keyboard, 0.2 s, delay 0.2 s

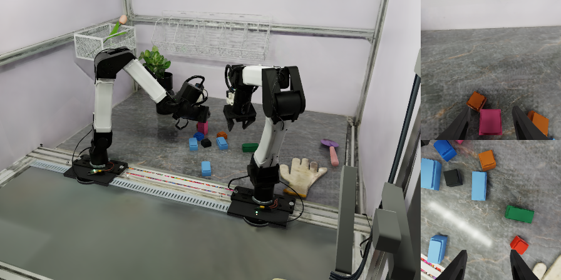R 95 603 1159, -9 94 33, 96 -1 27, 53. L -35 640 1349, 41 47 78, 89 -2 -46, 53. Camera 735, 0 49 87, 100 0 0

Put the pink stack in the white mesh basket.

L> x1
